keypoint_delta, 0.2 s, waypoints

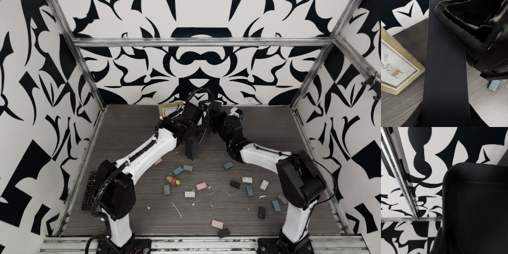R 96 671 619, -38 10 92, 12 99 -5, 2. L 35 693 523, 29 76 58, 86 5 -50, 41. Camera 900, 1 79 62, 100 -1 0

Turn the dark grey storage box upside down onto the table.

R502504500499480498494472501 L505500498444500530516499488
